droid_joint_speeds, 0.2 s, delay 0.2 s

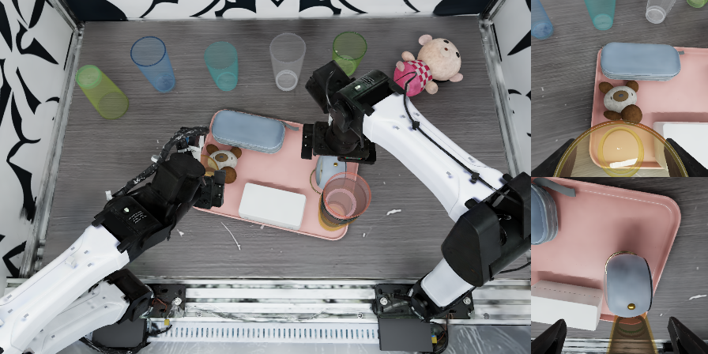R joints 34 103 89 -73 -2 36, 286 -112 141, 3 7 -100, -6 -100 -7, 89. L joints -40 60 39 -29 -16 -22, 252 156 144, 65 -18 -74, -22 -98 4, 80. Camera 2 1 873, 31 3 -95, 0 -100 -3

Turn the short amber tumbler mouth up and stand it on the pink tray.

[0.00, 0.00, 0.00, 0.00, 0.00, -0.01, 0.00, -0.01, 0.00, 0.00, -0.01, -0.01, 0.00, 0.18]
